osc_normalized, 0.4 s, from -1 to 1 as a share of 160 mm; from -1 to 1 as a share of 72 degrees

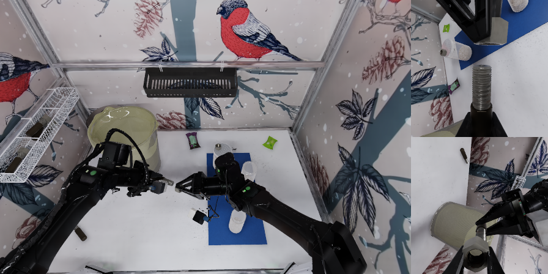R 261 47 257, 12 95 -30, -14 32 94, 26. L 299 133 247, 36 -62 -70, -75 25 -61, 21. Camera -83 -33 894, 67 0 -75, 0 -100 0

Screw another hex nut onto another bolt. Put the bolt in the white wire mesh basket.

[0.001, 0.003, -0.001, -0.002, 0.005, 0.002, 1.00, 0.002, 0.000, -0.003, 0.002, -0.001, -0.002, 1.00]
